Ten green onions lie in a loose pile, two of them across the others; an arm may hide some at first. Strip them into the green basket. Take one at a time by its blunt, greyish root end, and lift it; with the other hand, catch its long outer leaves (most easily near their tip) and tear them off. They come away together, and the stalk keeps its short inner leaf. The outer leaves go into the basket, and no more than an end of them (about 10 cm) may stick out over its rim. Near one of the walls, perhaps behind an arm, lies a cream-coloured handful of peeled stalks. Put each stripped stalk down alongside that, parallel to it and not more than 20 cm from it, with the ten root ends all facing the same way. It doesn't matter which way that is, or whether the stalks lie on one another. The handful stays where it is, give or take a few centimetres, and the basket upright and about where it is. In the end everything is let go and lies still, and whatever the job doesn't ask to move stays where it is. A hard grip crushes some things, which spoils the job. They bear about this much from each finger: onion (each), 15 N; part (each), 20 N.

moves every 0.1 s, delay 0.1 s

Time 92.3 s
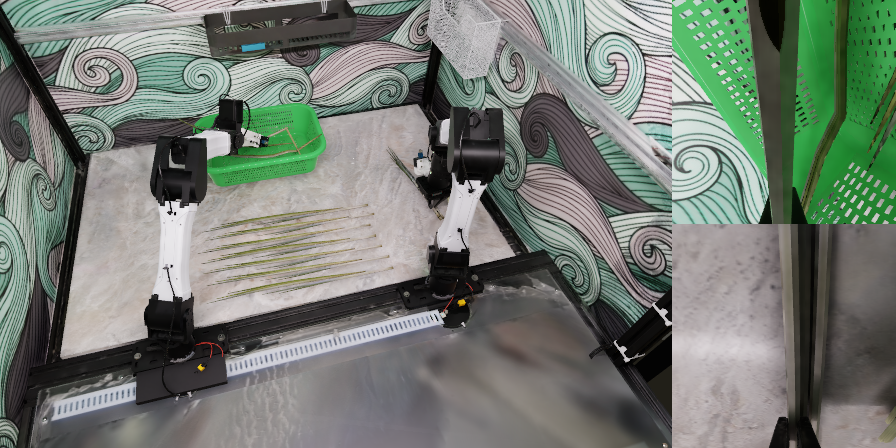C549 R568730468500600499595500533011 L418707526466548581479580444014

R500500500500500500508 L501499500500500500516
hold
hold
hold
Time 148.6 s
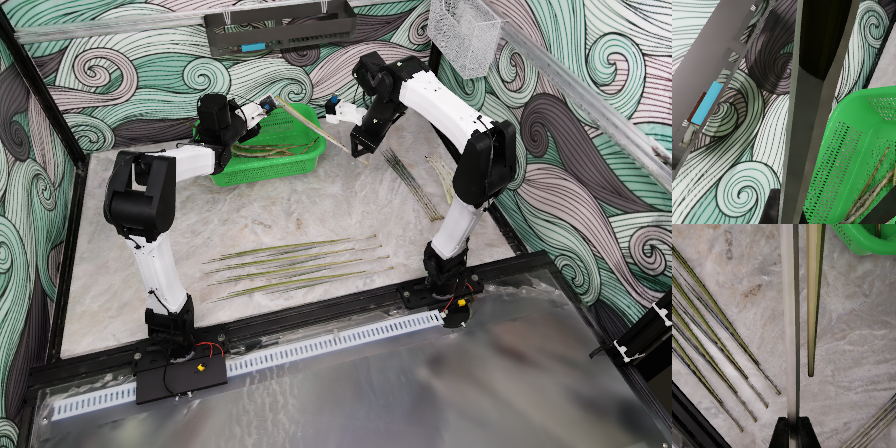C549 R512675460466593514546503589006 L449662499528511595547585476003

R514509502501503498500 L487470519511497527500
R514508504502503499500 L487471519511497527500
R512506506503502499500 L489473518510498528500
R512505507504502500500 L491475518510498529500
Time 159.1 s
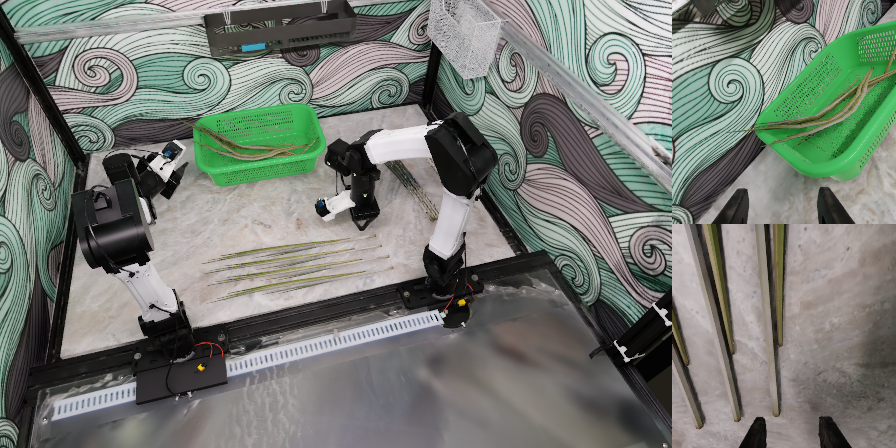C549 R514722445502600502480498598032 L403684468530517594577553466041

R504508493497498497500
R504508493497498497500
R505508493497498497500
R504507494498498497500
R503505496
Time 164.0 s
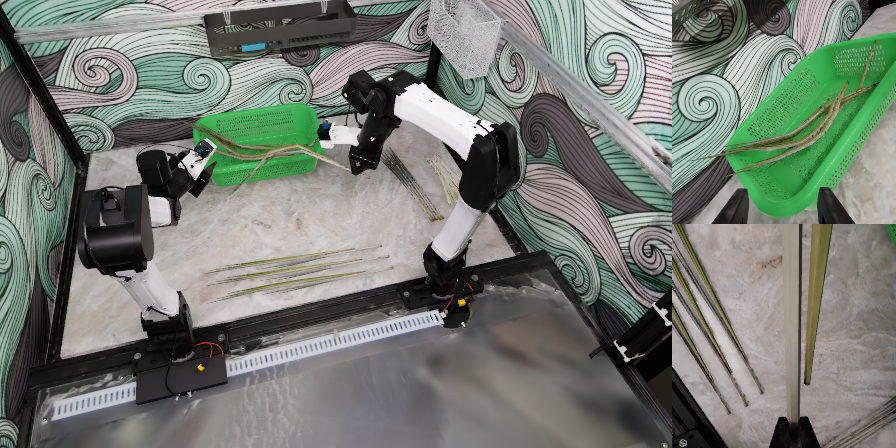C549 R510679452473596511526496596006 L421685470532520592576553462041

R491461510497514510500 L530484505503496499500
R493470507498511508500 L520483505503496499500
R495482503498507506500 L517481505504496499500
R497492500497504504500 L515479506505496499500
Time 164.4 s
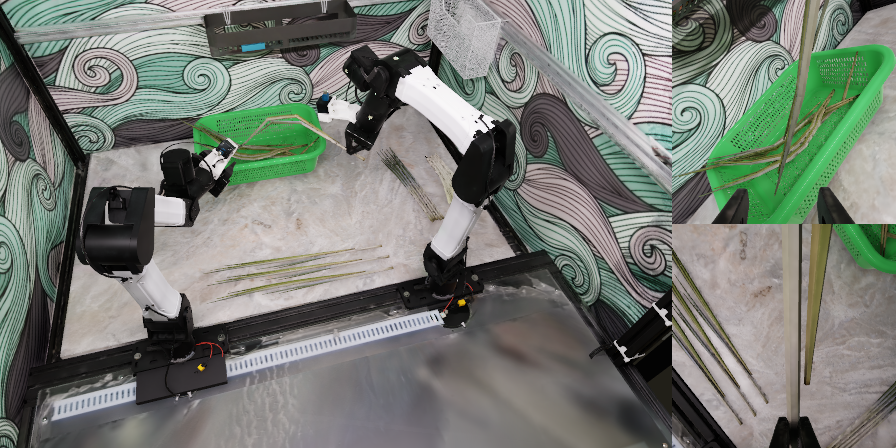C549 R508668456468593515538498593006 L432686471532522592575553461041

R497495500498503503500 L517477507505498499500
R497494502499502504500 L515477507505498498500
R496493502500501504500 L512478507505498498500
R496493503501501504500 L511481506504498498500
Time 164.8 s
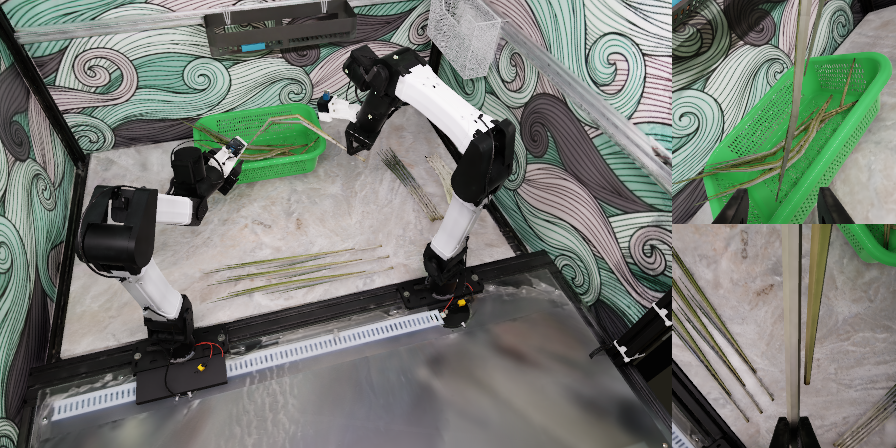C549 R508668455468594513540501592006 L437685472530521593576554463041

R496493502501501503500 L510483505504499498500
R497496502 L510483505504499498500
R498497502 L511484506504499498500
R499499502 L510484506504500498500
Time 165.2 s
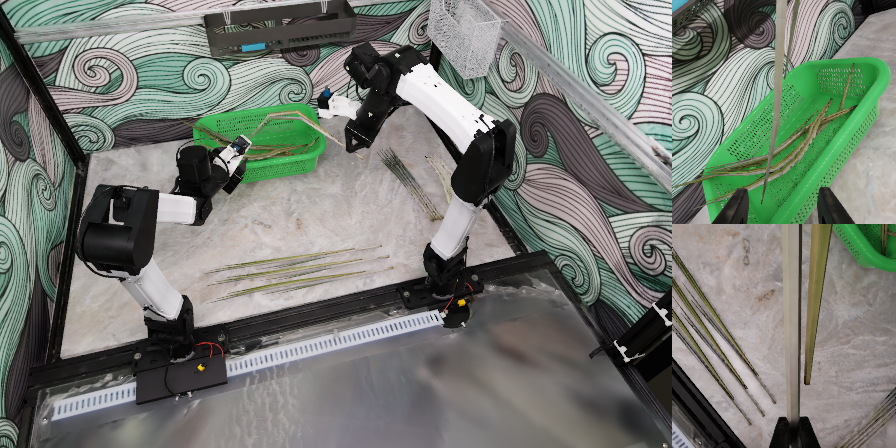C549 R507667455466593514541502591006 L439684472529521593576554464041

R499499502 L507484506504500498500
R499499502 L504485505504500498500
R499499502 L504485505504500499500
L505485504504500499500
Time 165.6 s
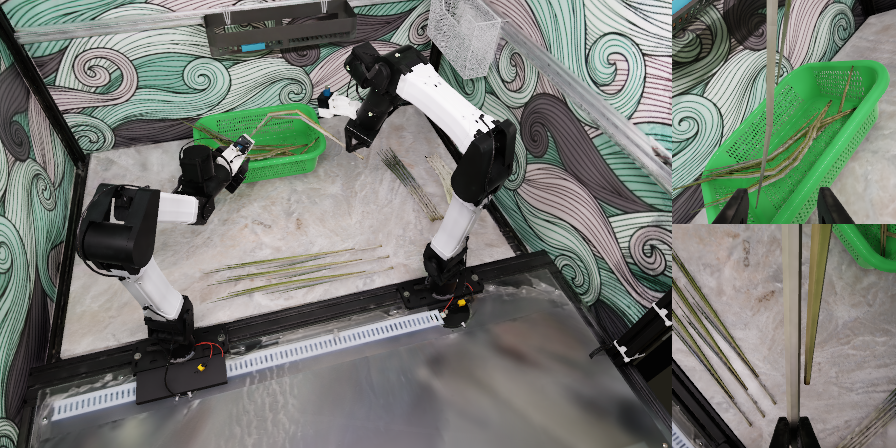C549 R507667456465593514541502591006 L440684472529521593576554464041

L505485504504500498500
L504487503503500499500
L502492502
L501495501
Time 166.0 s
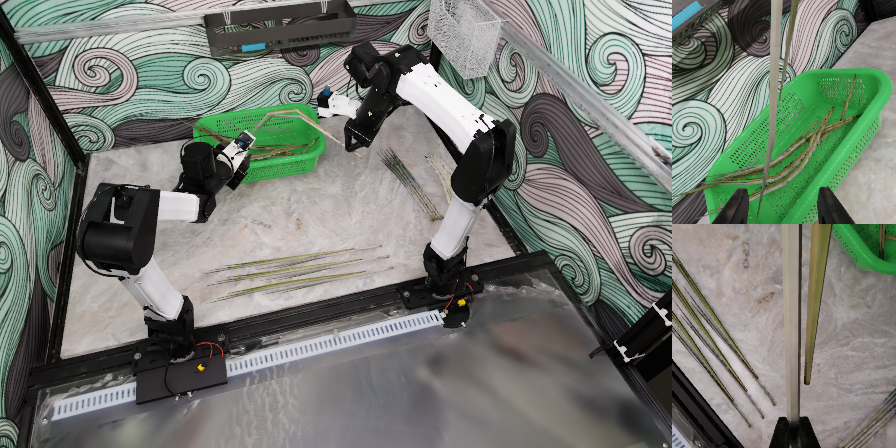C549 R507667456465593514541502591006 L441681473529519594576554465041

L500497500
L500498500
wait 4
L504497514
L509496529
L509498531
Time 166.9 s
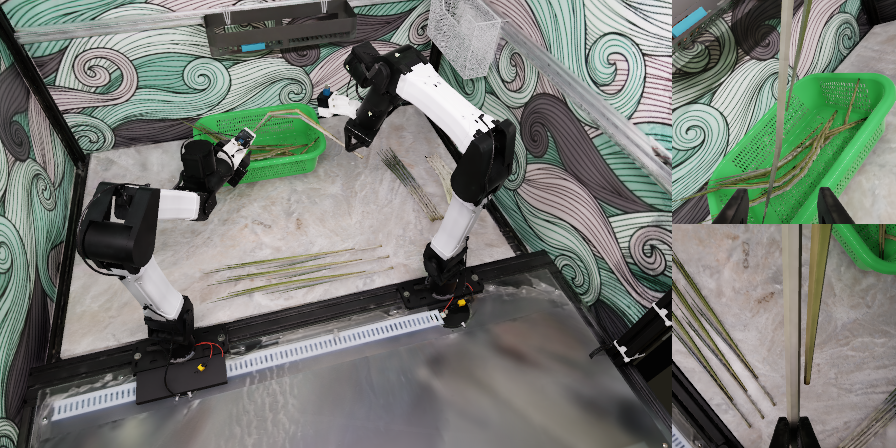C549 R507667456465593514541502591006 L443678477529517594577555466041

L511504532
L512507532
L511507530
L506509517
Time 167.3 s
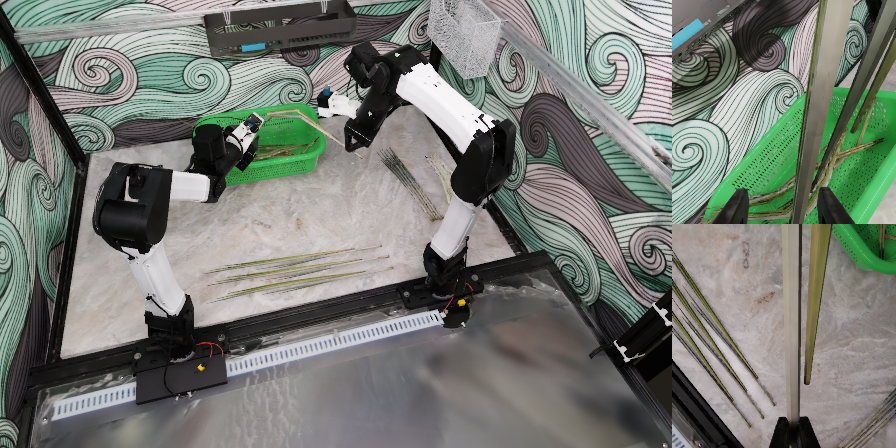C549 R507667456465593514541502591006 L446677487530516594577555467041

L501510505497500500500
L500510500497500500464
L500510500497500500464
L500510500497500500483
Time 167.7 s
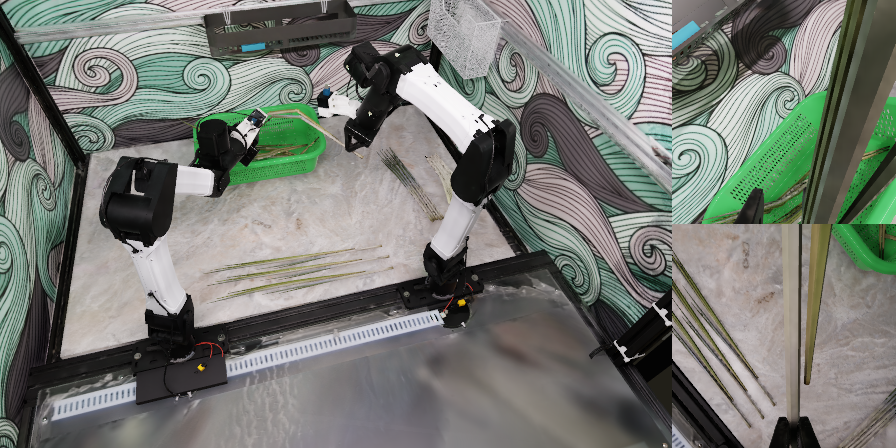C549 R507667456465593514541502591006 L447677490530515594577555467003

L500510500497500501500
L500510500497500501500
L500509500
R503504501 L498497506501500508500
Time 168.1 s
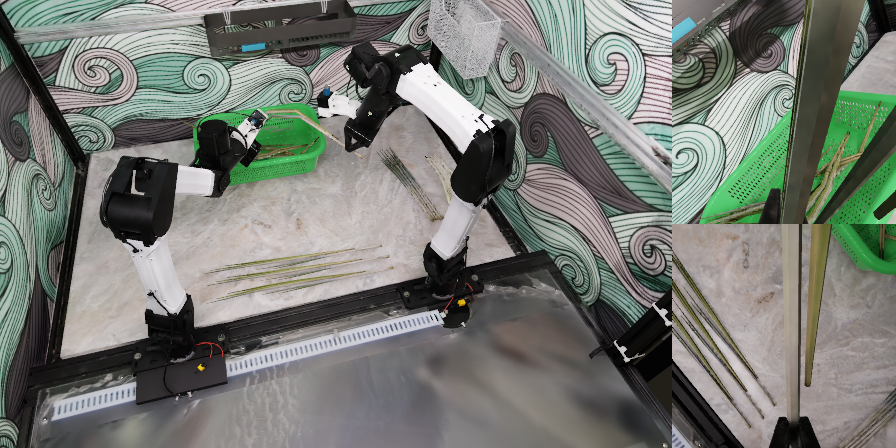C549 R507667456465593514541502591006 L447679490530517594577554466003

R507509503500501500500 L497484511505500515500
R509513505500502499500 L496472516509500521500
R511516504 L495466518511500525500
R510513503500501500500 L494468517511500527500
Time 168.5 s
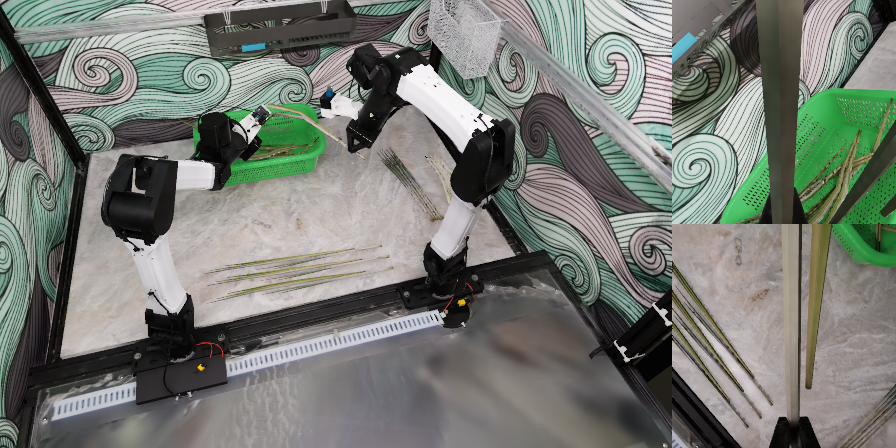C549 R509670458467593514544502590006 L448672494528515595568567469003

R510511503501501500500 L494472517510499528500
R510511502501501500500 L492475517510499528500
R510512501500501500500 L491474518510498528500
R512514500500501500500 L490472518510498528500
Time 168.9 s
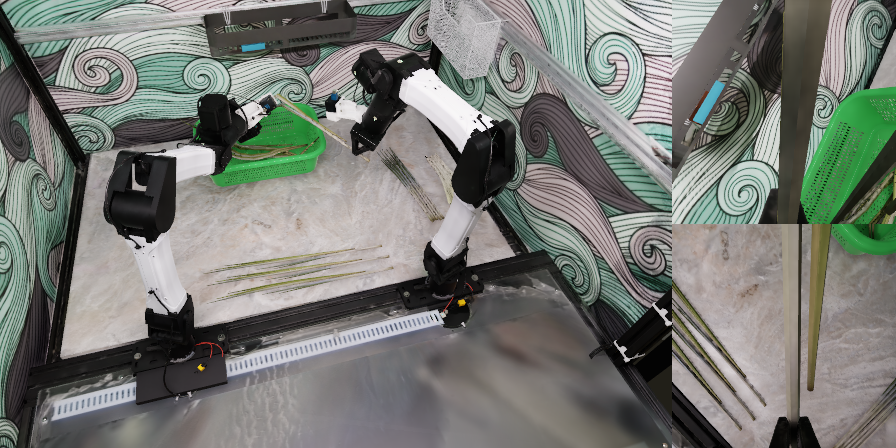C549 R512674461468593516547501588006 L448663500527511596548584477003

R512514500499501499500 L488469519511498528500
R512515498499501499500 L486467519511497528500
R511514500500501500500 L487469518511498528500
R510514500500501500500 L490472517510498529500
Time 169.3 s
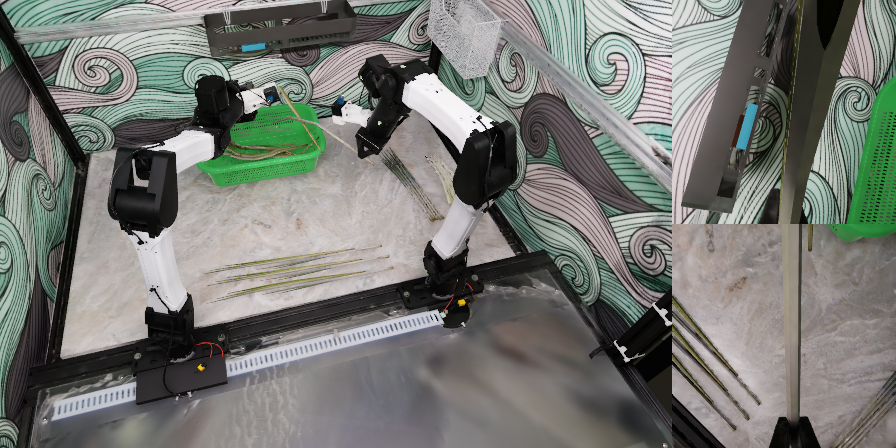C549 R516678462470594515550502587006 L446652506524505597526596488003

R510512501500501500500 L492474517510499529500
R520510501 L493486516504496523500
R533510501 L493497514499492517500
R541510499 L494506513494489512500
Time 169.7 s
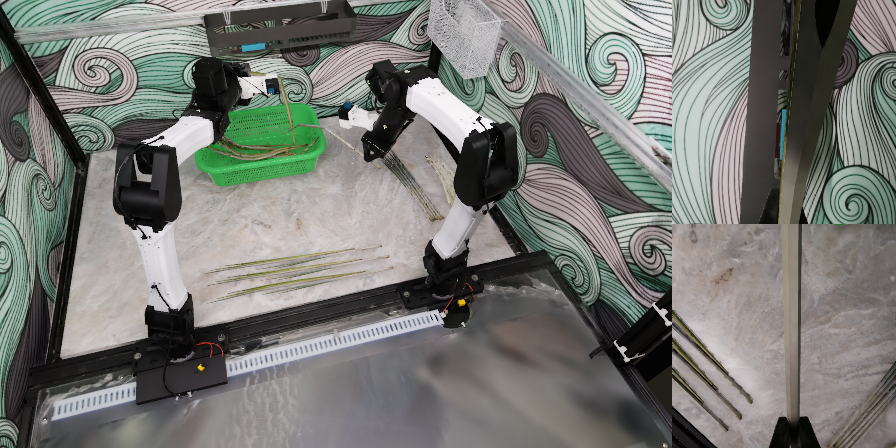C549 R521682464471594516553502585006 L445645511522502598506600496003

R529506495501496501500 L494508509494490508500
R525510495499499501500 L497511509492488507500
R526515496496503500500 L498514510491485508500
R521514496496504500500 L497510509493487507500
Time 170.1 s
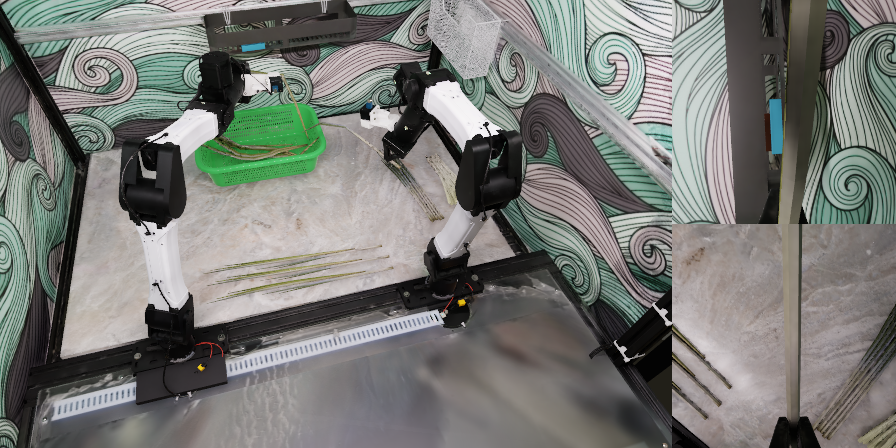C549 R535684466472594518557501582006 L445647515510511599498599489003

R519515499495509498500 L499520511492487507500
R516517501494513497500 L499529513490487508500
R519521503493517496500 L501537516490488508500
R521524504492519495500 L504543515490490508500
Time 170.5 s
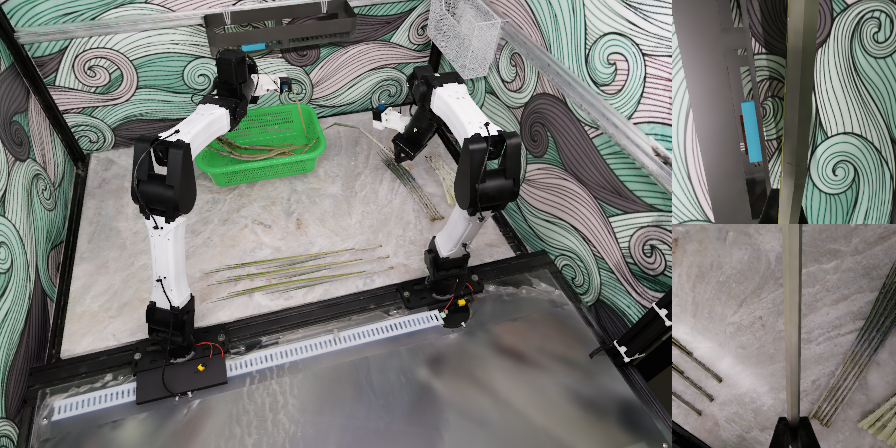C549 R541687468476595518566502575006 L446655519498519598494598481003

R519523503493518496500 L503542513491492507500
R519521504493518496500 L495538512493493507500
R519521504493519495500 L488534511494493507500
R518520504493518495500 L485530509495494506500
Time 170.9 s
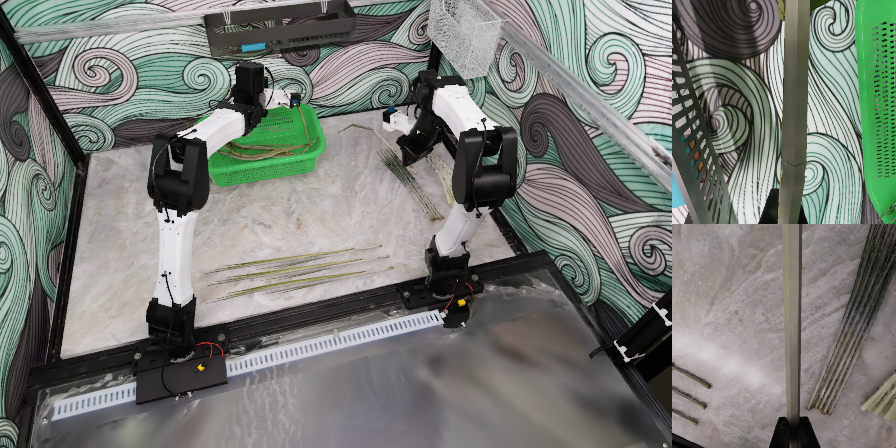C549 R547692471483597517578503562006 L447671523490529595488595470003

R518522502493518495500 L477527507495494506500
R519522501493519495500 L468525506495494506500
R518523500493518496500 L462522504495494506500
R518528498493517496500 L459528503493494507500
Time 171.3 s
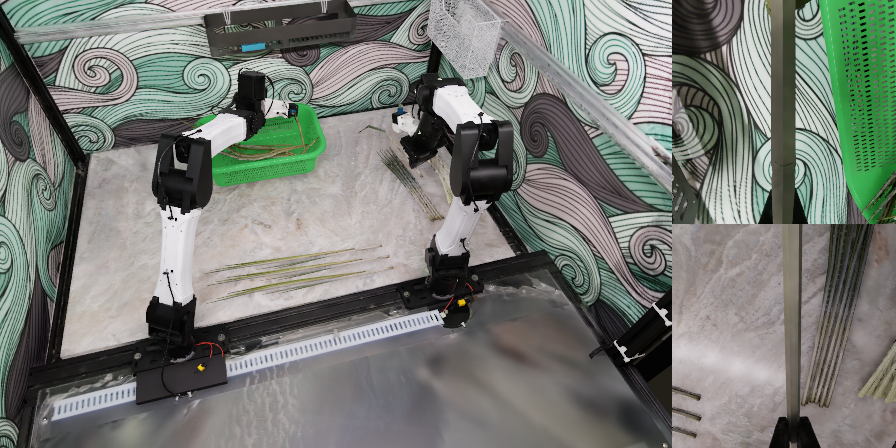C549 R552697473490598515588502547006 L441678525484533593486592464003

R518533497492515495500 L461536501491495507500
R516534495492513495500 L466541500490496507500
R513539492493509496500 L470545499490496507500
R511543487493505496500 L473547499490496507500
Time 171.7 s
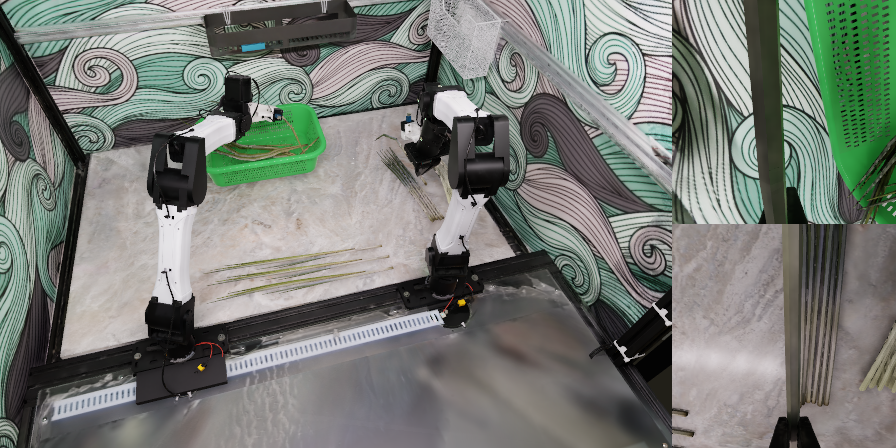C549 R557706474495599510593501536006 L430685526477538590484589458003

R510545484493503497500 L476546499490496507500
R507536488495502497500 L481536499492497505500
R506531490496501498500 L482530499494497505500
R504527491497501498500 L484525499495498504500
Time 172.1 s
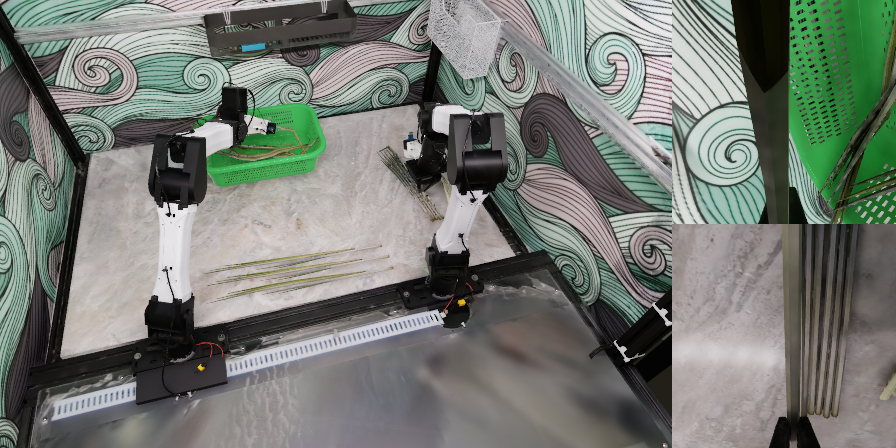C549 R559717470497600504594501533006 L425696527472543586481585451003

R504527489496500498500 L485524499495498504500
R504524488495500498500 L486524499495498504500
R504520489496500498500 L487522499496498504500
R503517489496500498500 L489518499497498503500
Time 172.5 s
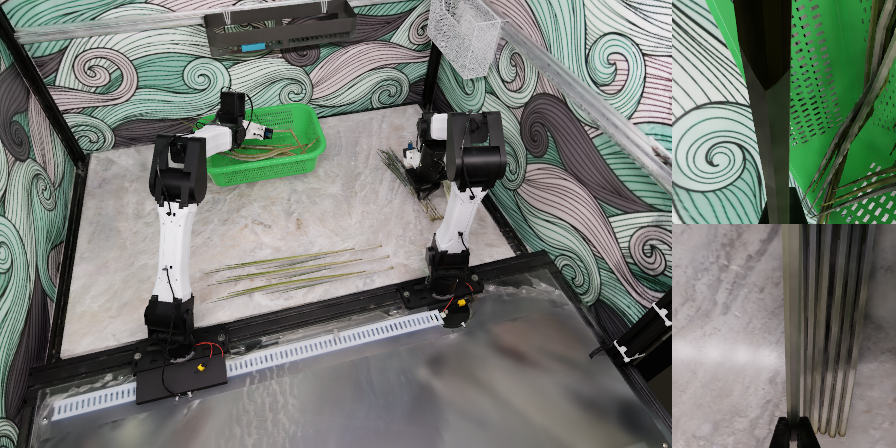C549 R560723469498600503594501533006 L422701527470546584480583447003

R503516488496500498500 L489515499497498503500
R503516487495500498500 L490514499498498503500
R503516487495500499500 L490514499498498503500
R503516486495500499500 L489513499498498502500
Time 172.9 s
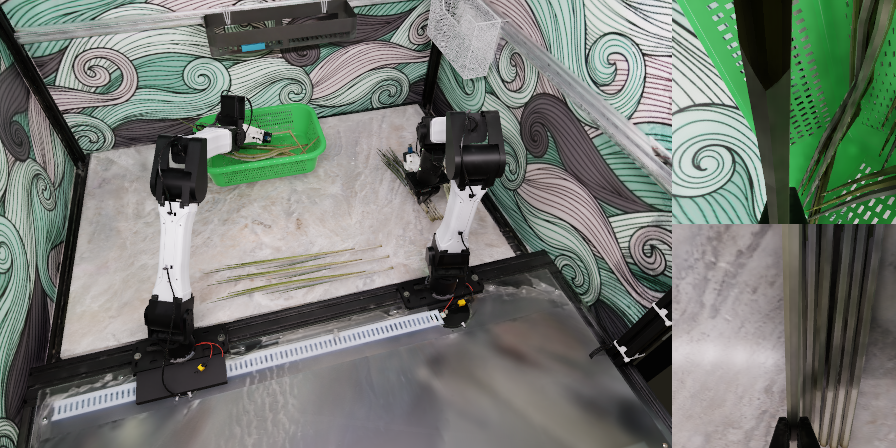C549 R560726469499600503594501533006 L421704527468547582479581446003

R502513487495500499500 L490512499498499502500
R502511487496500499500 L491509500
R502508488496500499500 L493507500
R502507487496499499500 L495507500
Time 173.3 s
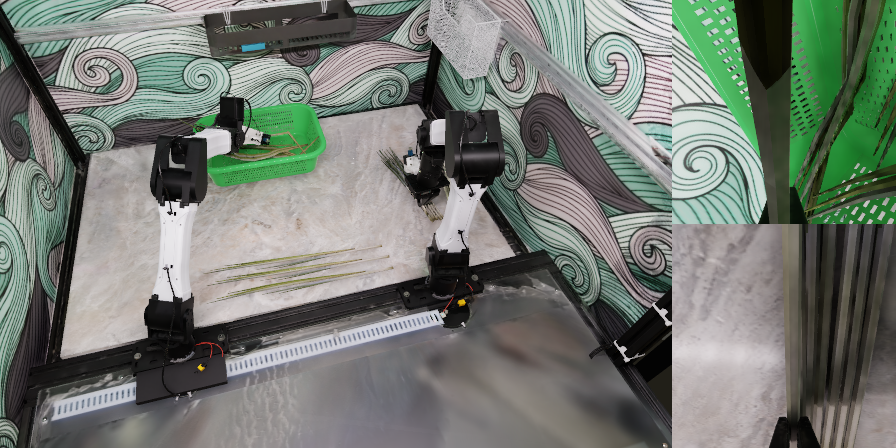C549 R560728469499600502595501532006 L419705526468548582479581445003

R502506488496499499500 L495506500
R502506487495499499500 L495506500
R501505489496500499500 L495505500
R501503492497500499500 L497503500
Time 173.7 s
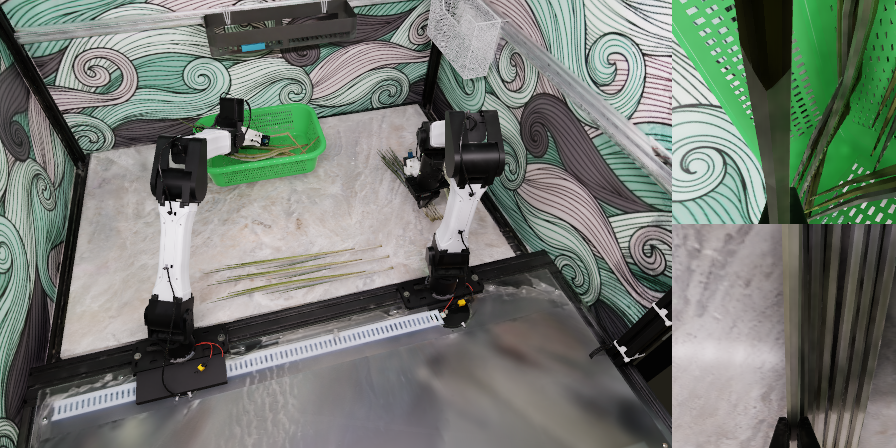C549 R561729467499600501595501533006 L419707527467548581479580444003

R501502494 L498502499
R500501496
R500501496
R500501497
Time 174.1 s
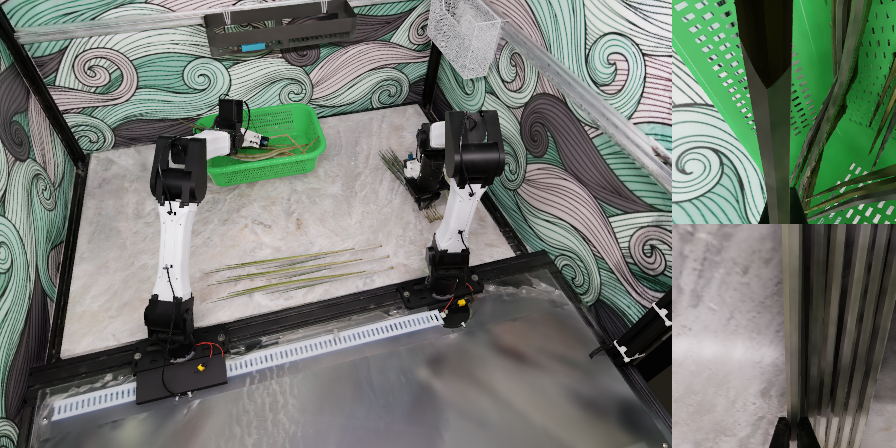C549 R561729466500600500595501533006 L418708526467548581478580444003

L500498500
hold
hold
hold
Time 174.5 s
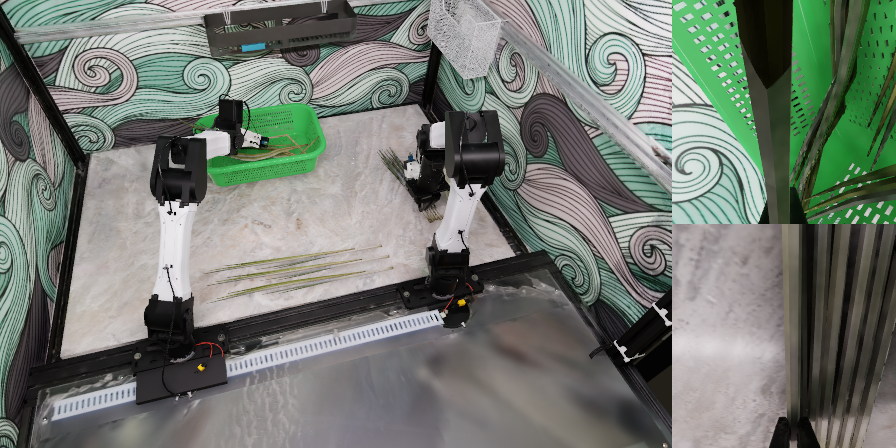C549 R561730465500600499595501533006 L418707526467548581478580444003

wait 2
R499500501500500500513 L501499500500500500527
R499500501500500500513 L501499500500500500527
R500500501500500500508 L500499500500500500515
hold
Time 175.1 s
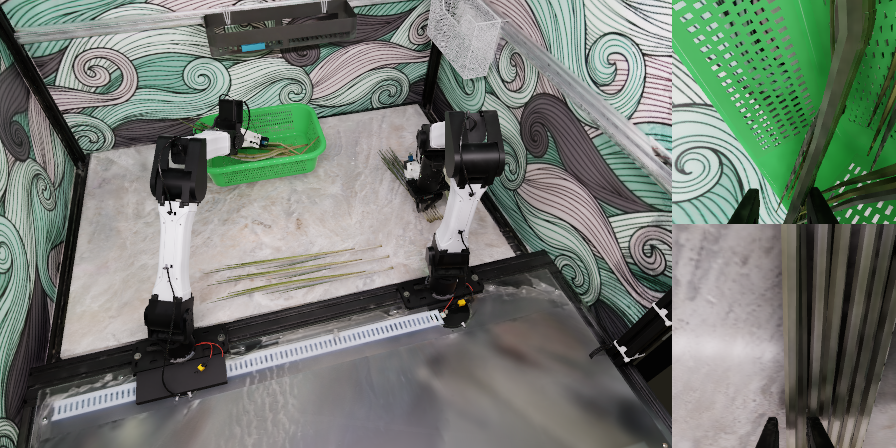C549 R561730465500600499595501533018 L418707526467548581478580444029

hold
hold
R500487501500492500500 L504487491502501492500
R500475502500485500500 L508476483504501485500
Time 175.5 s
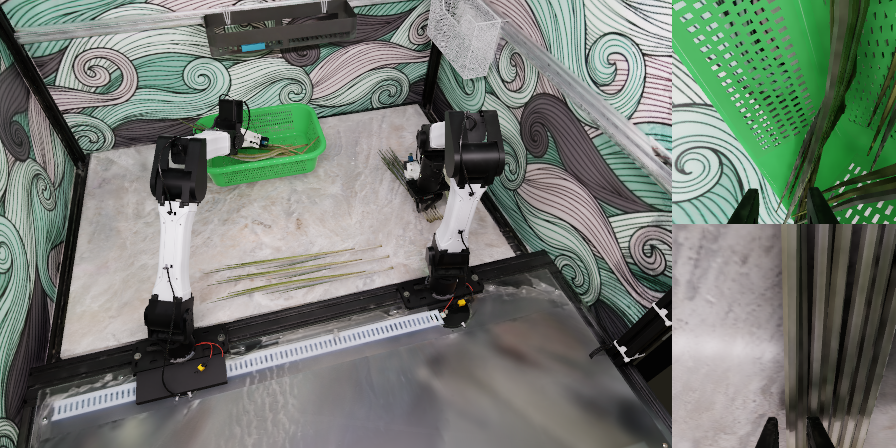C549 R561730465500600498594501533018 L418708526467548581479580444029

R497465500501478500500 L511463476506502478500
R493459498502475500500 L512442476511502474500
R486464488501473499514 L512431478513503472500
R478472481500472499515 L511435478512503471500
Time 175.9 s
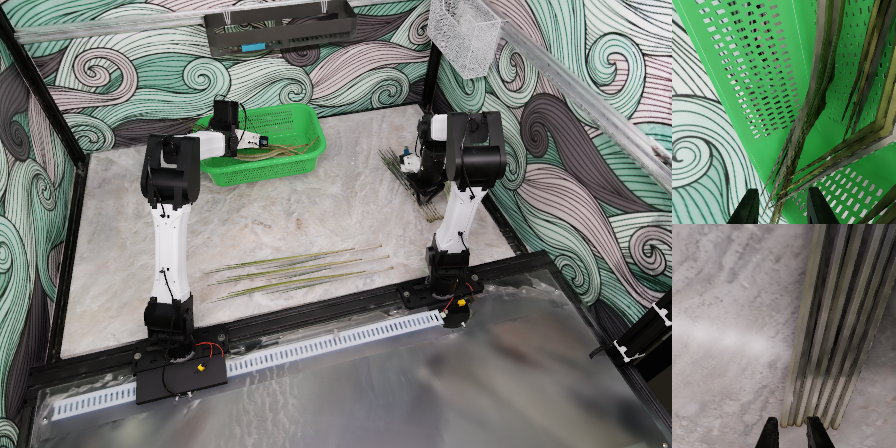C549 R559720466500600499585500552025 L420700518477551583495584447029

R473484476499472499508 L507448474510504471513
R473490475499473499500 L503462468508504471513
R473495474500474499500 L498474462507505471507
R474498472499475499500 L494476461509505470500
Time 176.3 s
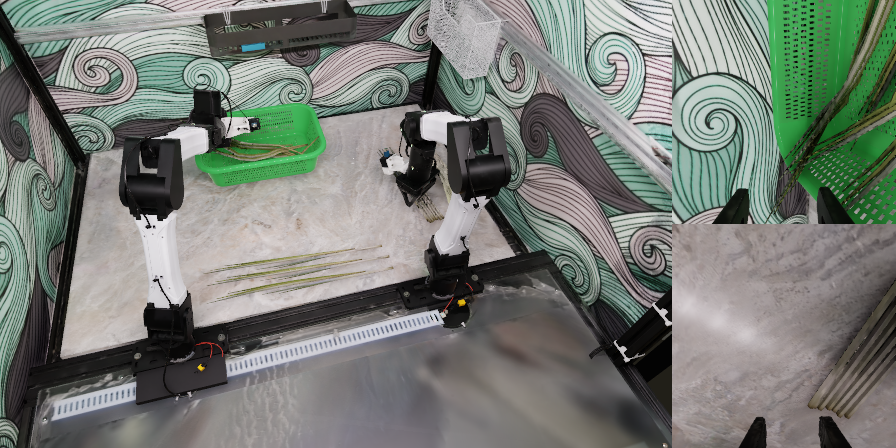C549 R549717459502600498567500574032 L419690508490550586516586452041

R474498473500475500500 L493476462511505470500
R474498475500475500500 L493475463513505470500
R474498475500475500500 L495475464514506471500
R473498476500475500500 L495476465514507471500
